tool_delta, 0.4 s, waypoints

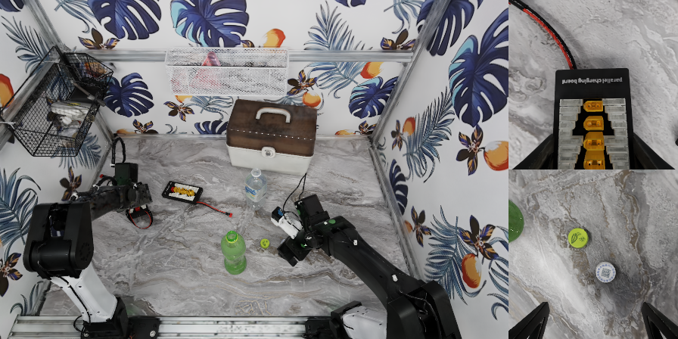R 114 806 353, -31 91 26, 66 1 75, 91. L -423 847 538, -26 83 48, 91 5 40, 68. Camera 885, 0 78 62, 100 0 0

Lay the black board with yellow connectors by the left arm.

R500500500500500500501 L497506516495502500460
